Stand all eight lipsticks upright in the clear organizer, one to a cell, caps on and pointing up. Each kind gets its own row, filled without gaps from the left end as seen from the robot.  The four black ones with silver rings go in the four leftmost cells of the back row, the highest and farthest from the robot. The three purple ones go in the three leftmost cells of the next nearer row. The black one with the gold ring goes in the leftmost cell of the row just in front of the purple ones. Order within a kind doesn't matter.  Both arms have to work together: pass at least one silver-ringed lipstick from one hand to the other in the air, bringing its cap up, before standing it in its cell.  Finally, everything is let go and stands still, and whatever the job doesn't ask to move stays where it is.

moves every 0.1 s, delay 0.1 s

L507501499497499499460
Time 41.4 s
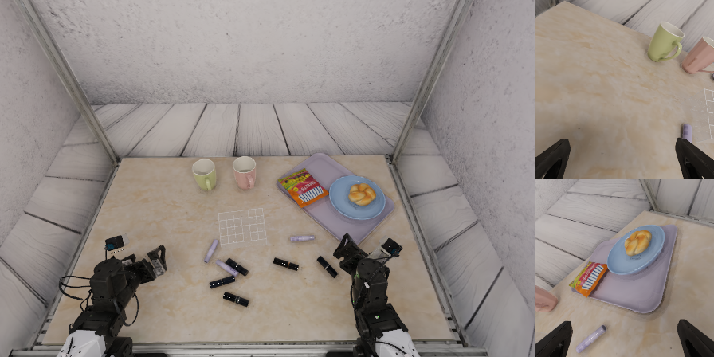C549 R565688354517531593578554468094 L414695353506542590593465510093

L514502499494497498460
L533504498485493494463
L544503498478486491484
L557504497471479489492
L559509494465472488500
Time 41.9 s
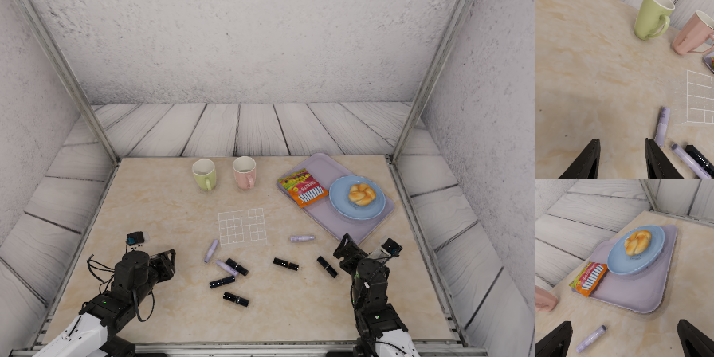C549 R565688354517531593578554468094 L434696353513560579591461515039

L559514491462468488500
L559517487460467488500
L559516484459467488500
L563517480457469488500
L559518476458474489500
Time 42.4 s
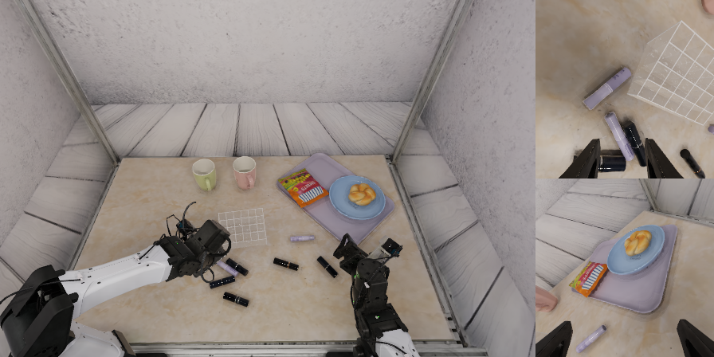C549 R565688354517531593578554468094 L467700355508589544574465558039

L552517474459477491500
L533517474467483495500
L519517476473487499500
L503517477481492503500
L497515482486495505500
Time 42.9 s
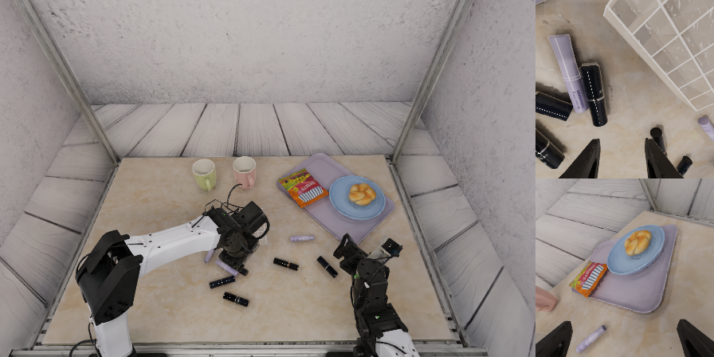C549 R565688354517531593578554468094 L485705351513598514557481580039

L494511486490497506500
L494507489493498505500
L494505491495499505500
L493505491495499504500
L493505492496499504500
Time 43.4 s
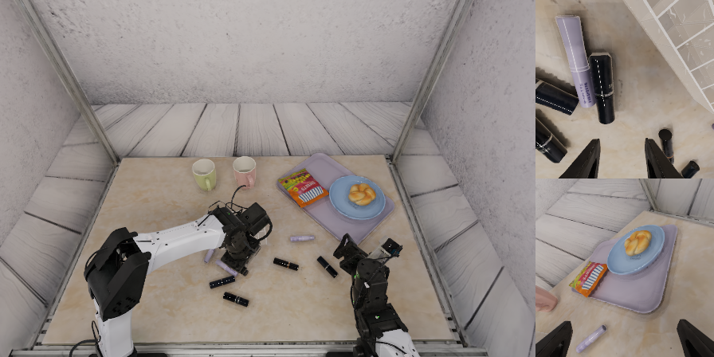C549 R565688354517531593578554468094 L485706350512599510556485582039

L493505492496499504500
L494504493496500504500
L495504495497500503500
L497503497
hold
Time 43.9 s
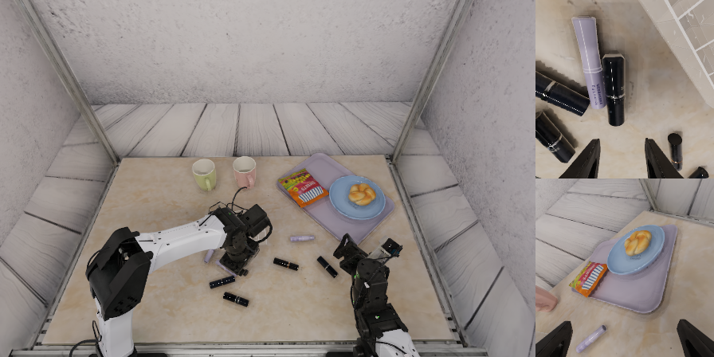C549 R565688354517531593578554468094 L483708348509599506556490582039

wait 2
L504503498500502501500
L507506495499504502500
L506514495498503503500
L503520497497502504500
L499522500496501505500
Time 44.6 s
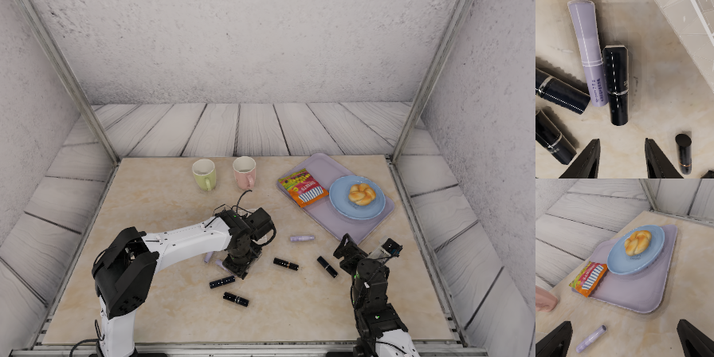C549 R565688354517531593578554468094 L485711346506600504558494581039

L499523501496501505500
L500516502498501503500
L500510501499501502500
L499505503500500501500
L497504506
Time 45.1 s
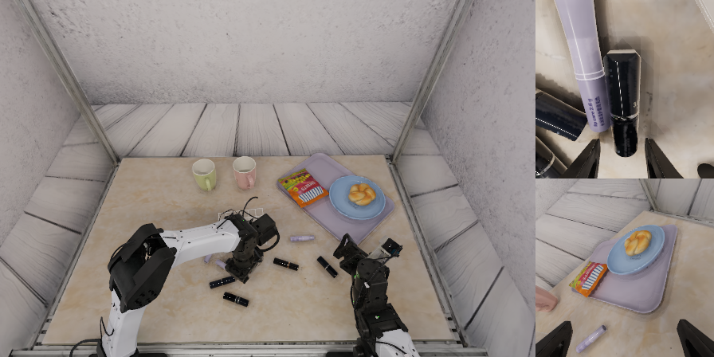C549 R565688354517531593578554468094 L484717345501600499558500581039

L495504507500499501500
L494504507500498501500
L494503507
L495502506
L497502504
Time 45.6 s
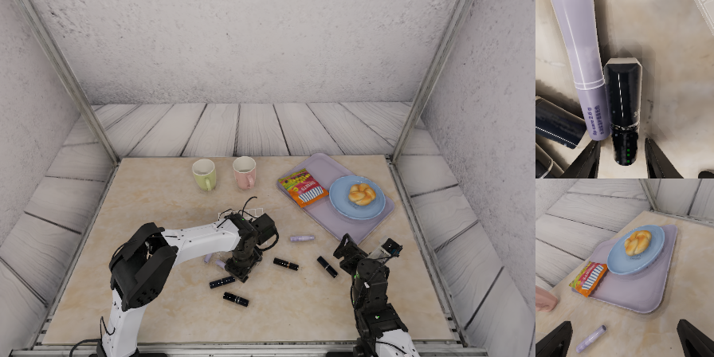C549 R565688354517531593578554468094 L483718346500600499557501582039

L498501504
L498502504
L498501503
L498501503
L499500502
hold
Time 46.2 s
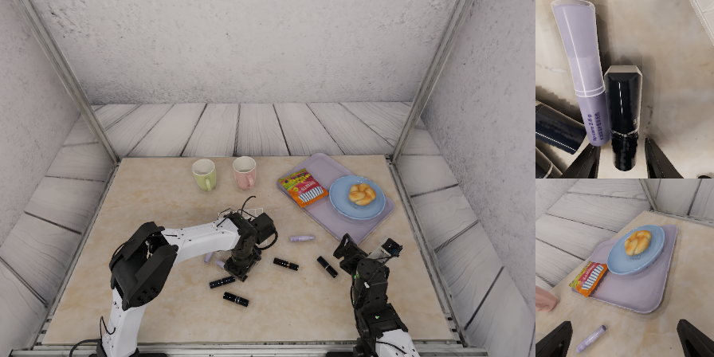C549 R565688354517531593578554468094 L483719347500600499557501582039

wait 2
R494498500500496499460 L500500501500501500471
R489497500500493498460 L500500501500501500471
R473493500500483496471 L500498501500501500484
R460488500500474493491 L501496500501500499491
R442483500499463490495 L501485500503501497491
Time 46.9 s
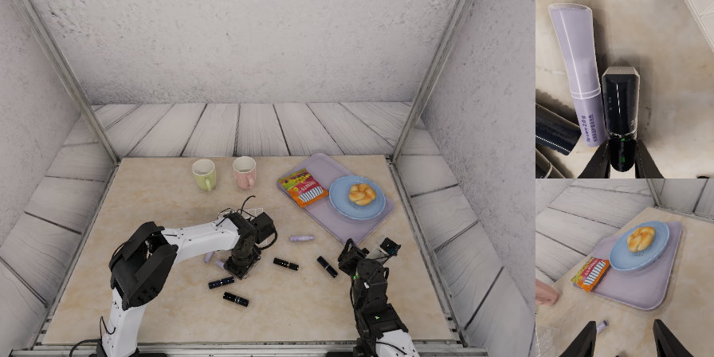C549 R561689354508533594582552475047 L483719347500600499557501582019

R432477500500456488500 L501474500505501495491
R425470500502451488500 L499467501511507495490
R422473498501449487500 L498462501515512496490
R421475496501448487500 L496458501524523499490
R420473494502447488500 L496457501531532501490
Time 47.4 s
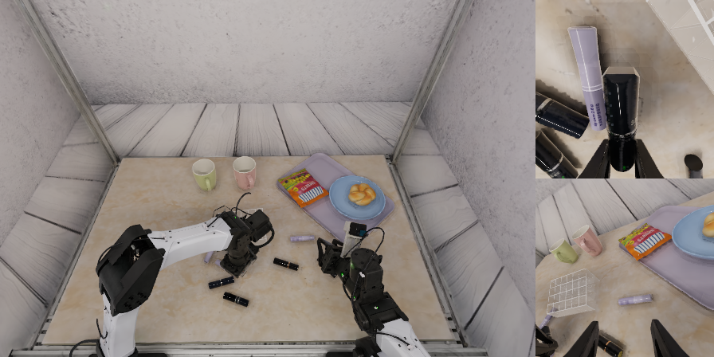C549 R536682354462539584589540522047 L481711348503599510563490577019

R422472493503447489500 L494457501538539503490
R422471491503447489500 L495454506542543503490
R424472489503447490500 L496455512546545503490
R425473487503447490500 L499456515548546503490
R428477485502447490500 L502459515549547503490
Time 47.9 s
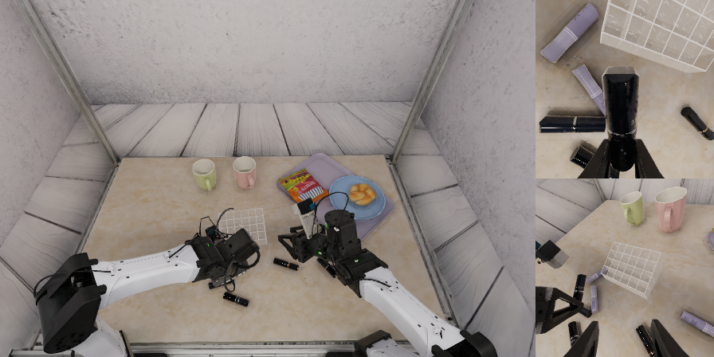C549 R507674356426549546564530571047 L475700345513587547593472525019

R430480482501447490500 L506458514550547502490
R438483480500451490500 L509458514550548501490
R446486478499455491500 L512457513551549499490
R464494477497465493500 L514459512549546498490
R477500476496474494500 L517459508546545497490
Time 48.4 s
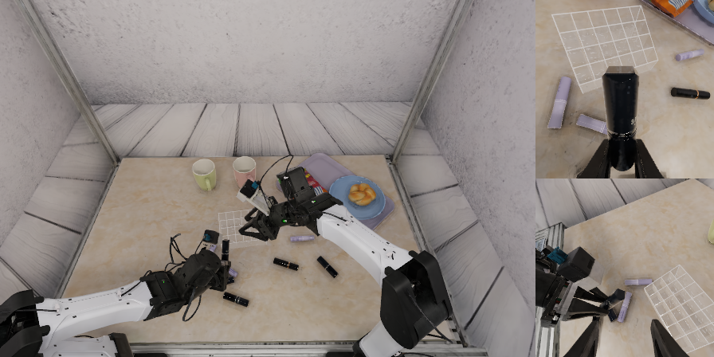C549 R481667357419558503519522596047 L470697346542561567590483460019

R491506477495484496500 L521458504539538495490
R495506481496490498500 L522458501532531493490
R497502486497493500500 L521459499524522492490
R497500490498495501500 L518464497518515492490
R497499491498496502500 L514470497513509492490
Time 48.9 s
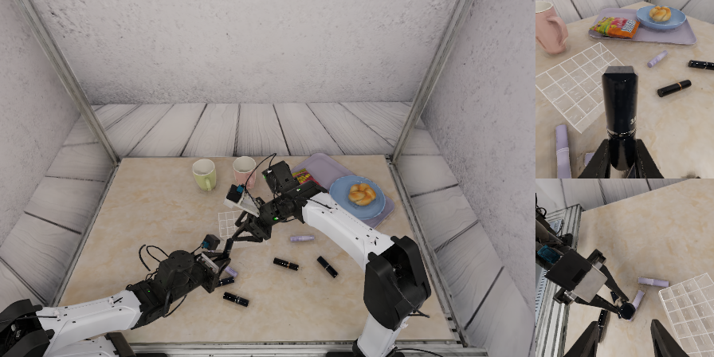C549 R480669353422562493510524597047 L473693347562544565573498431019

R497499492498496502500 L510475497510506492490
R497499492497496502500 L508478497508505493490
R497499492497496502500 L507479497507504493490
R497500493497497501500 L507481498506504494490
R498501494 L505485500505502495490
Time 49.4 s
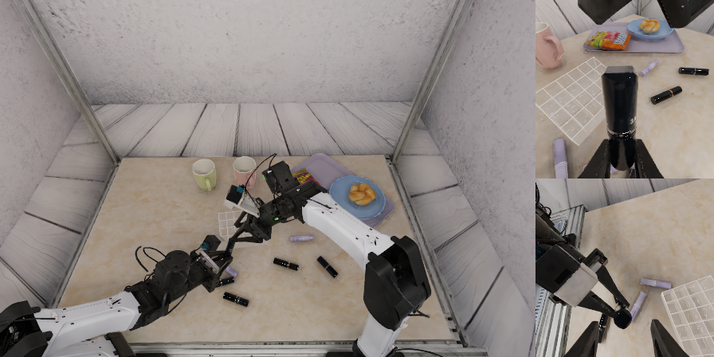C549 R479669352421560490507525597047 L474688347566538565570500428019

R498501497 L503492500503501497490
L501497500
hold
hold
R500498501
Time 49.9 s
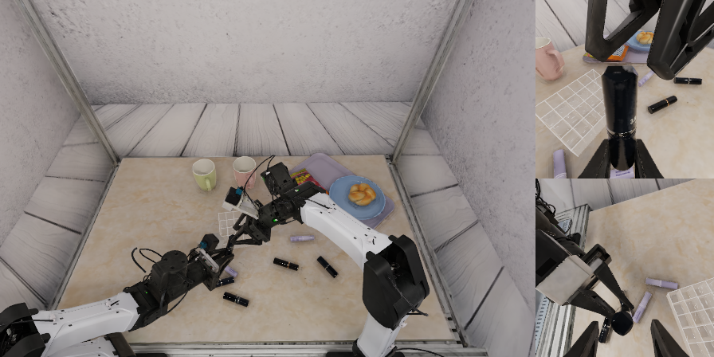C549 R479669351421560488506527596047 L475686347568534565569500428019

R500498501
R500498501
R500498501
R500498501
R500498501
R500498501
R500498501
R500498501
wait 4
R497504499501500500495
R494508497501500500495
R493513496501500500494
R494518495500501499494
R497517498500502499494
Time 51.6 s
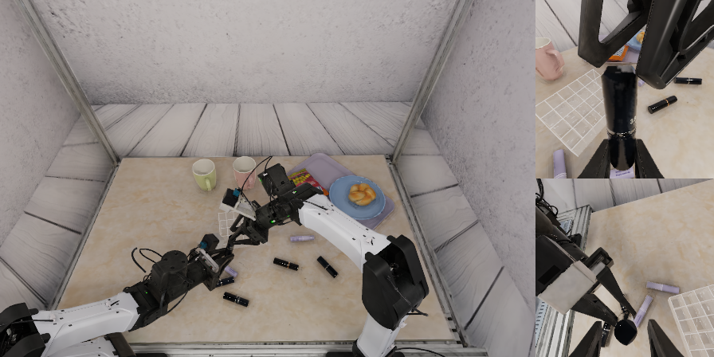C549 R477671350421560487504526596039 L475686347568534565569500428020

R499512500500502499494
R500507502501502499494
R501506501500502499494
R501507501500502499494
R501507500500502499494
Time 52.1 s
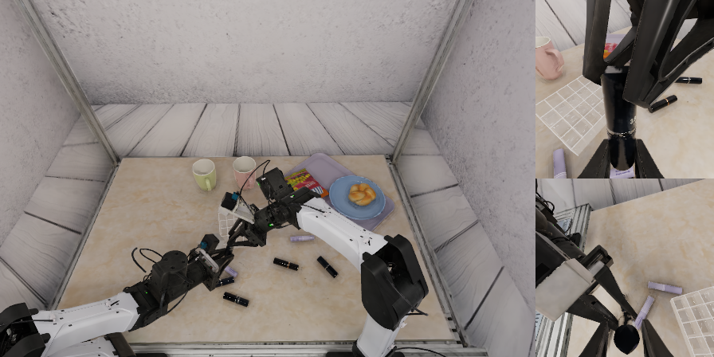C549 R476672350421560488505526596028 L475686347568534565569500428020

R502506500500501499494
R501502500500501499494
R500499500501500500494
R501499500501500500494
R501499501501500500494
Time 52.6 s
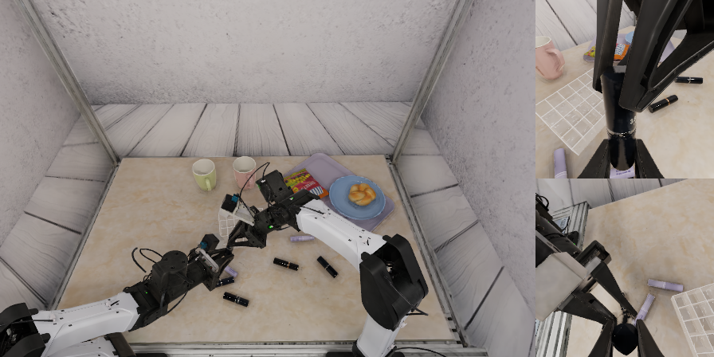C549 R476674349421560488506526596020 L475687347568534565569500428020

R501499501501500500495
R501499501501500500495
R501499501501501500507
hold
hold
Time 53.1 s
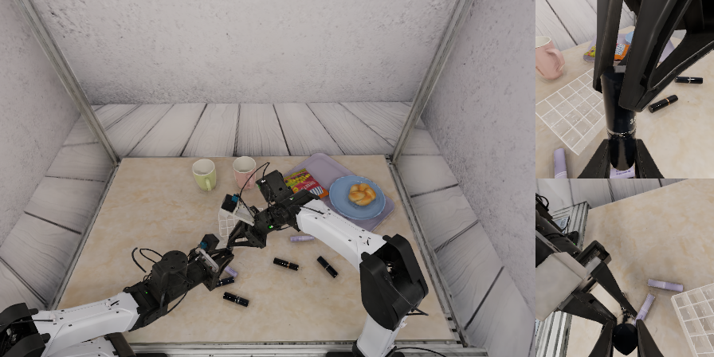C549 R476674349421560488506526596020 L475687347568534565569500428020

hold
hold
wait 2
R500499501500500500490 L499499499500500500517
L498499498500500500517
R500500507501504499490 L490496491499500500513
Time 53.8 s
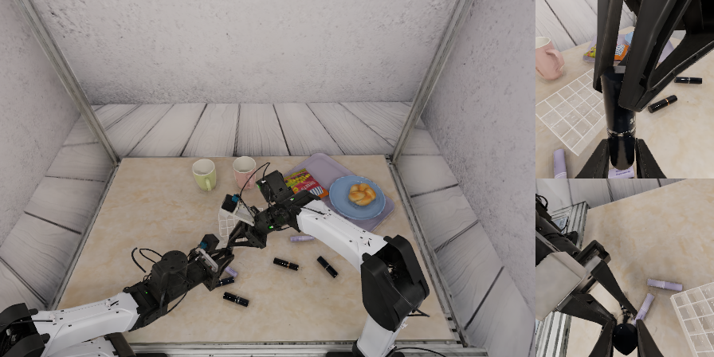C549 R477674350422561490507526596020 L475686347568533565569500428035

R499500513501507499490 L483496485
R498501532503518496490 L480505491493496505500
R498503548505528494490 L481518501486493508500
R498505568507540492490 L478537518475486515500
R498507584509548490490 L475541530468481518500
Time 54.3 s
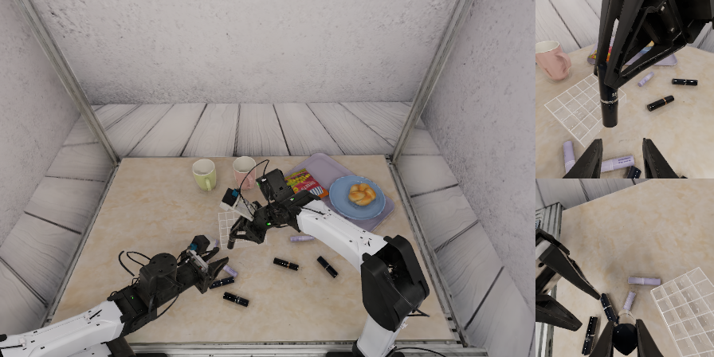C549 R478675361426567511530518593020 L469684346564539566572498431035

R496507586509549490490 L471543538463477521500
R496510583509548490490 L467548538460474522500
R499512563506538492490 L466549531460475522500
R501512547504529494490 L467548522462477520500
R501512528502518497490 L472541510469482517500
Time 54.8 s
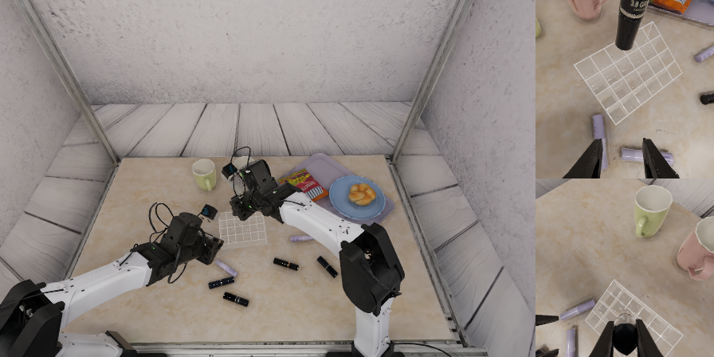C549 R477678386451572550573503568020 L462697365533577555590493457035

R499512517500511498490 L477535502476487514500
R496511509500505499490 L482528494483492510500
R493509506 L487523493487495508500
R492508505 L490516494492496505500
R491508504 L493510497494497504500
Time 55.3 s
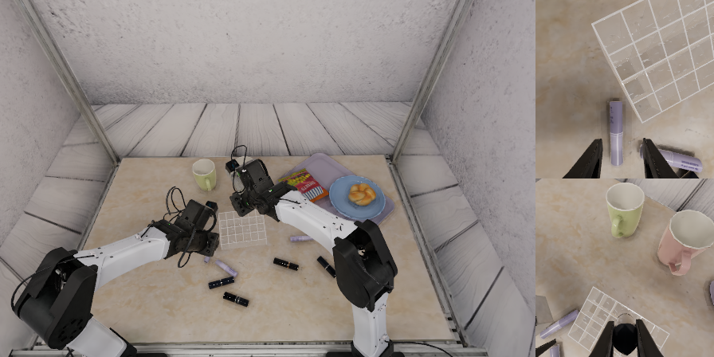C549 R479679389458572555579500561020 L458705366520589542594495467035

R491507504 L493507499496497503500
R491508504 L494507499496497503500
R492506503 L494507499497497503500
R495502503 L494507499497497503500
R497498502 L495506499497498503500
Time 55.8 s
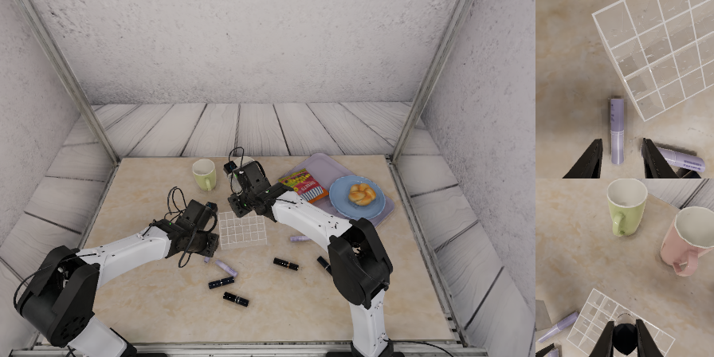C549 R477682390458573554579500561020 L457706365518590541595496468035

R499496502 L496504500498499502500
R499498501 L498501500
hold
hold
hold
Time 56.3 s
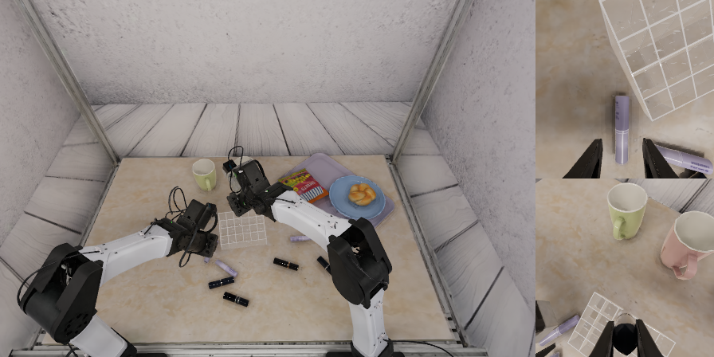C549 R477681390457572555579500561020 L456707365516591539595497469035

hold
R500504497 L500499503500501500492
R499506495498499499490 L498499506500503500492
R499511495497499498490 L499499506
R499515495497499497490 L500500503
R500517496496499497490 L502501499499503500500
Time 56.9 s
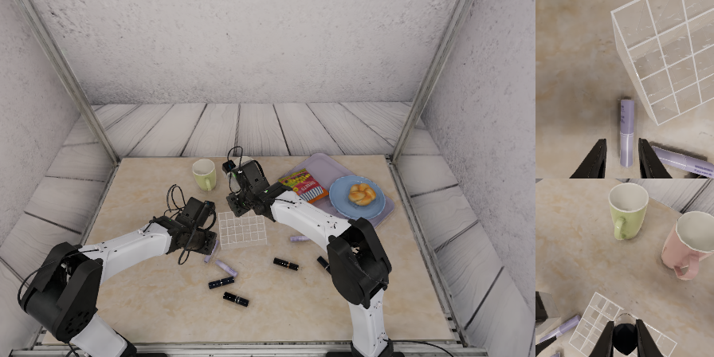C549 R476682390457572554579500561020 L455707367515590540595497470028

R500515497497500498490 L503501498499503500500
R501511497497500498490 L503501498
R501507497 L503501499500503500500
R501505497 L503501499
R501505497 L503501499
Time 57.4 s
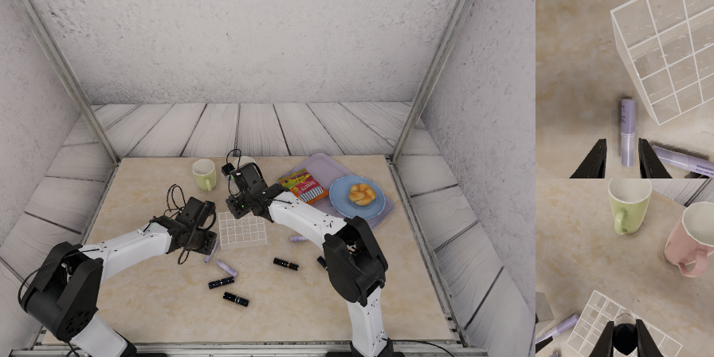C549 R476684390458574553579501561020 L455707367515591539595498469028

R501504497 L502501500
R501504497
R502504497
R502503497
R501503498
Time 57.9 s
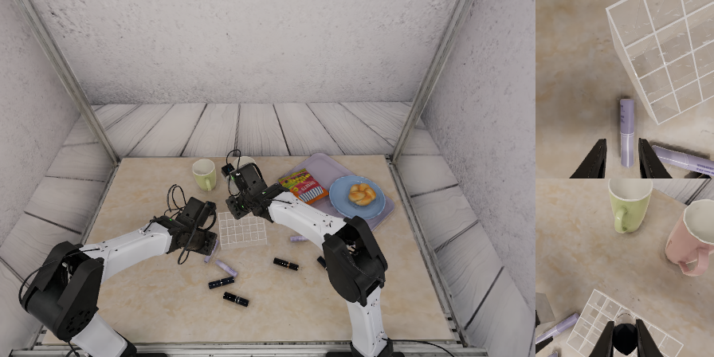C549 R476685390459574553579501561020 L455707367515591539595498468028

R501502498
hold
hold
hold
hold
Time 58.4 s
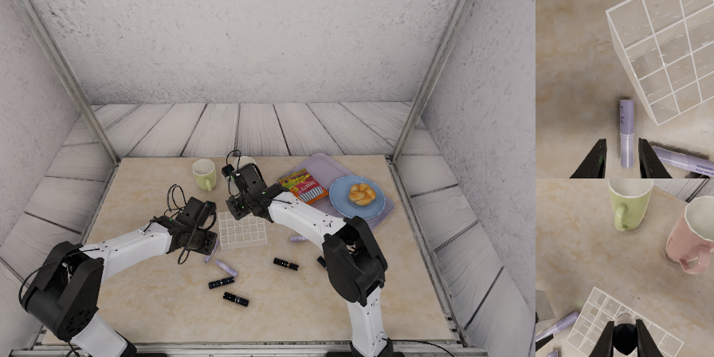C549 R476685389459575552579501561020 L455707367516591539595498468028

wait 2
R500501500 L501503498499500500500
R500503500 L503505497498501501500
R500504500499501501490 L504507496
R500505500 L503509496497501501500
R499507500 L502509497
R500508500499500500490 L500509499497500501500
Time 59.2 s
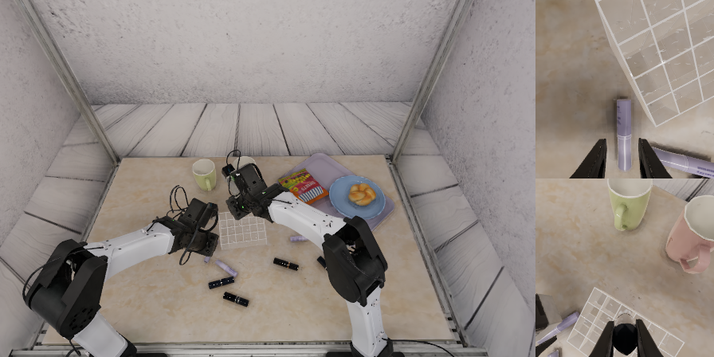C549 R476685389459575552579501561020 L456709366515592537594498467028

R499509500 L500510499497500501500
R499510501499500499490 L500510499497500502500
R500511501 L500509499497500502500
R499510501 L501508500
R499509501499500499490 L501507501498500501500
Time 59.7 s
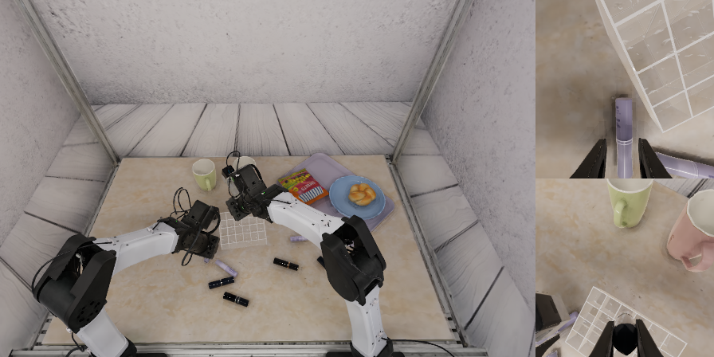C549 R476687389460576551579501561020 L455714366513593533594499467028

R498509502 L501507502498500501500
R498511502 L502507502498500501500
R498510502499500499490 L502506502498500501500
R499509502 L501506502498500501500
R499509502499500499490 L501505501
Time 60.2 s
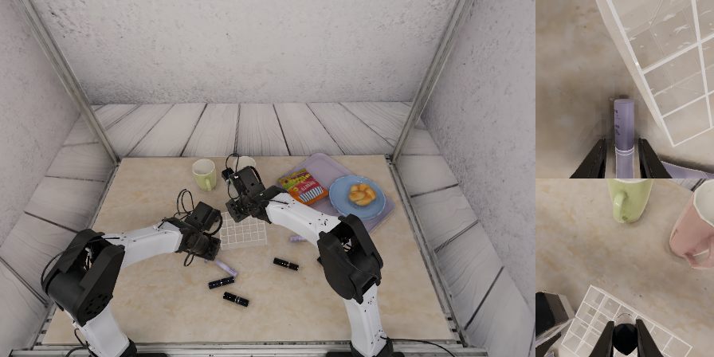C549 R476690389461577550579501561020 L455717366511595530594499467028

R498510502 L501504501498500501500
R498509502499499499490 L501502501
R498509502
R498509502500499499490
R498507502
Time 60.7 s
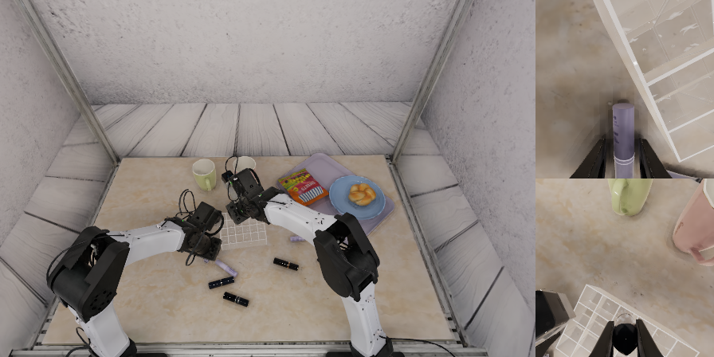C549 R476694389462579548579501561020 L456719366511595530594500467028

R498508503500499499490
R497509503
R497509502500499499490 L499502498
R497505502 L499502498
R498501503
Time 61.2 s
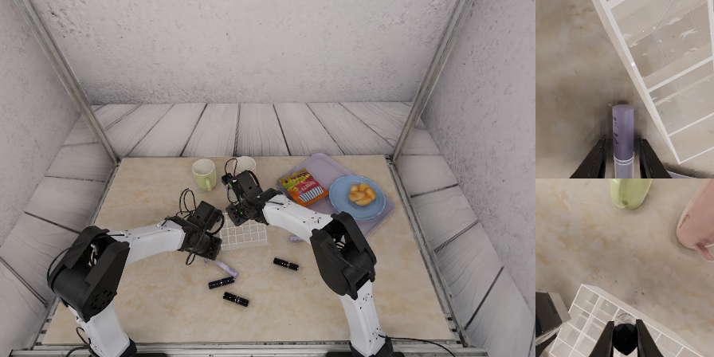C549 R476697389463580547579501561020 L456719366511595529594500467028

R498500503
R498500502
R498499503
R498500503
R498500502
R498499502
R498499502
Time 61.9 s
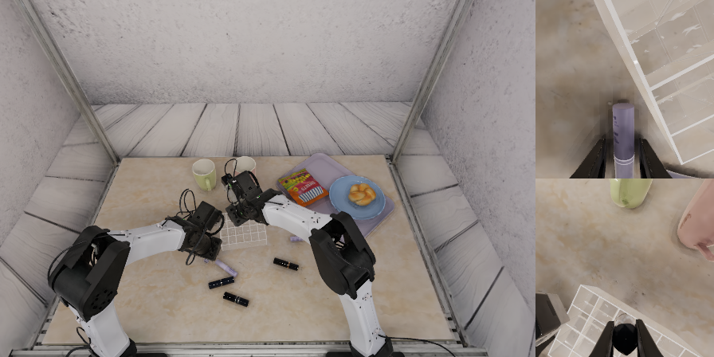C549 R476697390463580547579501561020 L456719366510595529594500467028

R499499502
R499499501
R499499501
R499499501
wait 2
R500498500500500500528 L500499500500500500480
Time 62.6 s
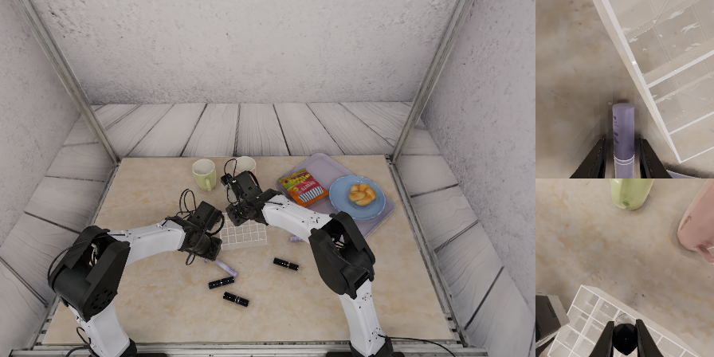C549 R475697390463580547579500561020 L456719366510595529594500467028

R500497500500500500528 L500499500500500500480
R500487500502500501519 L500498500501500499491
R500477500503500503500 L500496500501500499493
R503471495505499502500 L500485500504500498493
R505463490506499502500 L500474500506500496493
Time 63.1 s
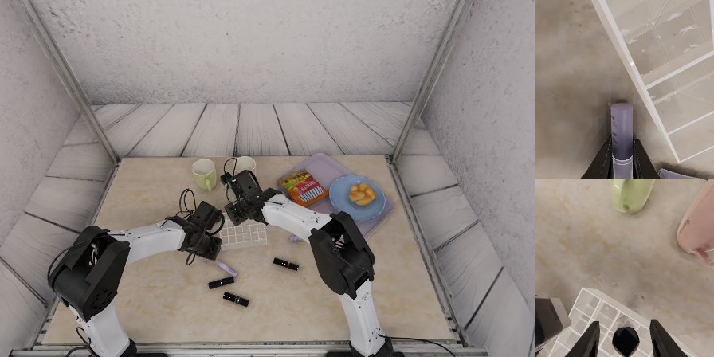C549 R475696390462579548579500562045 L456718366511595529594500467016

R510456476509496500500 L498468498502496493490
R517453463510495497500 L496465495496492490490
R524455450512493492500 L497464490484485485490
R527456445513492490500 L497462487475478481490
R531459442513492487500 L506457481468474477490
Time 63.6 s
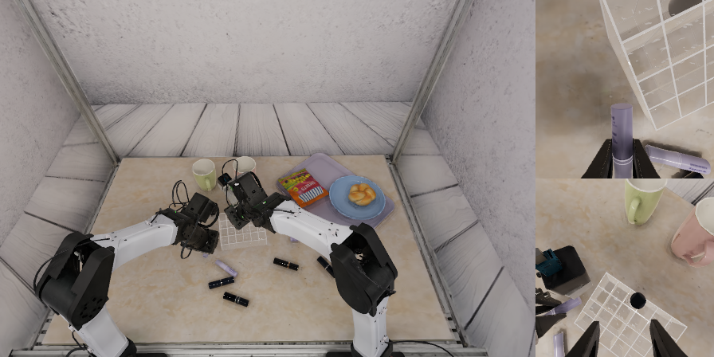C549 R477681377459573554573490568045 L456706367520595524596485477016

R535463441513493486500 L514458473461472475490
R537466441513493485500 L528462466456471474490
R539470441512494484500 L536465463452470473490
R538474447511495484500 L549463462450470473490
R537479452510496484500 L559459465450469473490
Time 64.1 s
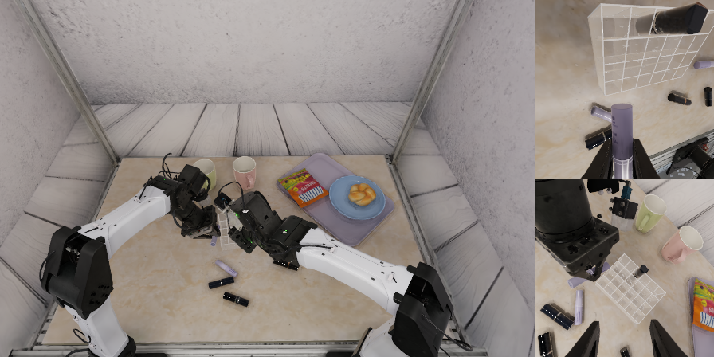C549 R484663354458567562561470574045 L466689363547588496586455522016

R534491467507498486500 L565458470454471474490
R531502478505500487500 L569460473457473476490
R525511492502502490500 L555468479465478481490
R520515497500502492500 L543475489473482486490
R516512499500502494500 L525484497483488491490
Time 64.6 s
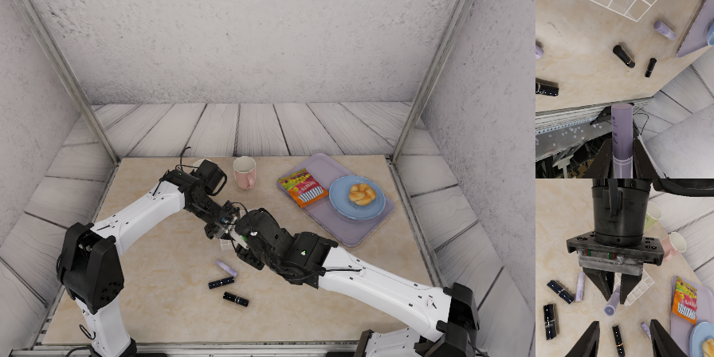C549 R489659346462566565554459574045 L488677354570568478562455564016

R515509499500503496500 L513490500489492494490
R514507499500503497500 L506494501494496496490
R514506499500503497500 L503496500496498497490
R513505499500502497500 L502497500497499497490
R513505499500502497500 L502498500497499497490
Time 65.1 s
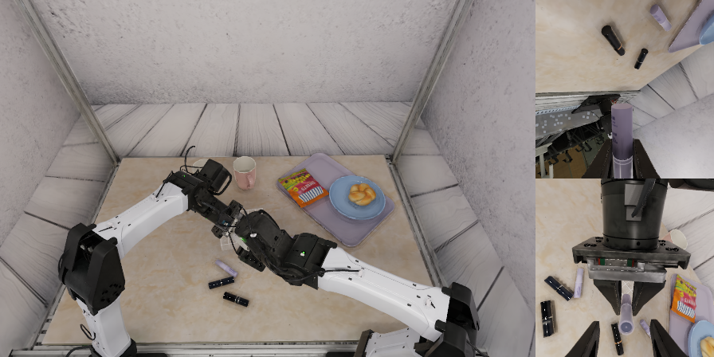C549 R489661346463566565553458573045 L491675354574564478557458571016

R512503499500502498500 L502498500498499498490
R509500499
R505499499
R503501500 L499502500
R501502500 L498502500
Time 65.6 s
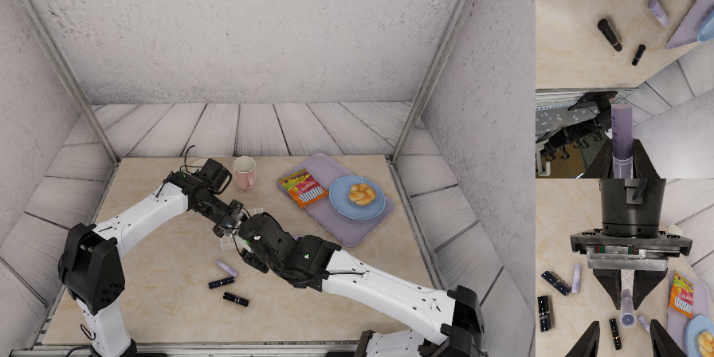C549 R492661345465567566553457573045 L492674354575562478555458572016

R501502500 L498502499
L498502499
L499502499
hold
hold
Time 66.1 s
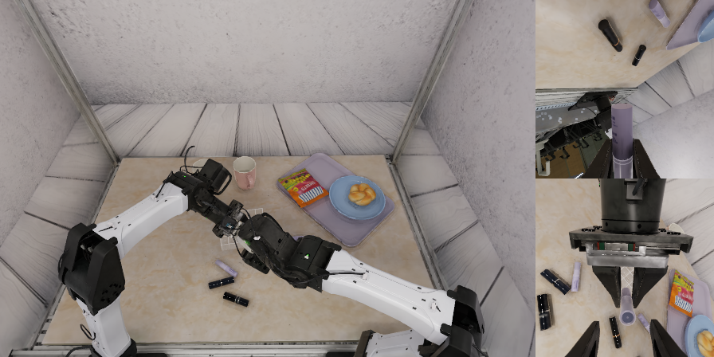C549 R492661345465567565553457573045 L492675354575562478555459572016

hold
R499506504500500500495
R499511509500500500495
R498515512500500500494
R494514513500499502494
R490509509500498503494
R488506506500497503494
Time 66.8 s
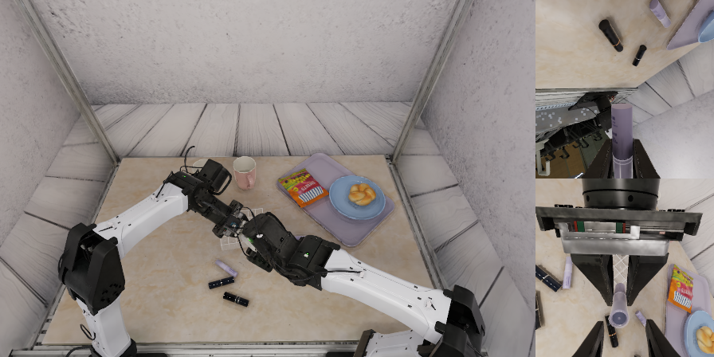C549 R495667348468568566554456571036 L492675354575562478555459572016

R488502503500497503494
R489501502500497502494
R491502501500498502494
R491503501499498502494
R493503501499498501494
